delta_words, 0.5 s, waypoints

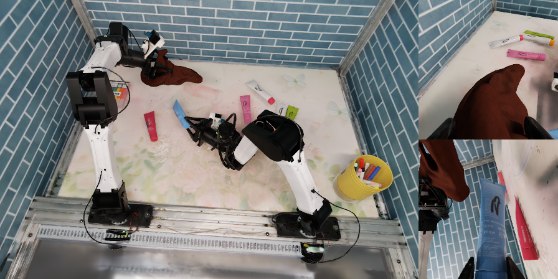R -70 754 523, -82 1 57, -15 96 -23, 30. L -150 649 713, 87 43 24, 28 -3 -96, 66. Camera 830, 2 86 51, 100 -2 0

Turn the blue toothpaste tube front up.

R right 3 down 31 near 15 tipnear 4 ccw 3 tipright 1 open 16 L right 0 tipaway 0 close 35
